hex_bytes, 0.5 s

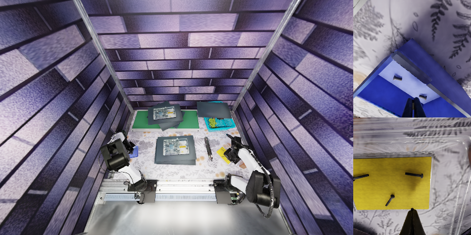R 400 869 274, 9 99 8, 58 1 -82, 2. L -395 883 327, 4 99 -14, 57 9 82, 5. Camera 920, -1 78 63, 100 2 0

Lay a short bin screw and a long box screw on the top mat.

81E7FC73A81881680FFFF81880672D7FC820800FFF
